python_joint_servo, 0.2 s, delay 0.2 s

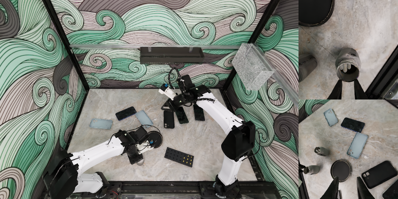R joints 26 107 102 -54 -31 -19, 374 -23 242, 18 65 -73, 83 -50 -24, 30. L joints -48 75 47 -54 3 17, 147 127 92, 7 -14 -99, -91 -42 -1, 21. Camera -135 62 908, 64 0 -77, 0 -100 0
right.servo_j([0.458, 1.874, 1.785, -0.942, -0.537, -0.323])
right.gripper.move(0.030)
left.servo_j([-0.836, 1.303, 0.824, -0.949, 0.048, 0.290])
left.gripper.move(0.021)

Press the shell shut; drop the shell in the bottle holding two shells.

left.servo_j([-0.834, 1.247, 0.835, -0.958, 0.050, 0.292])
left.gripper.move(0.022)
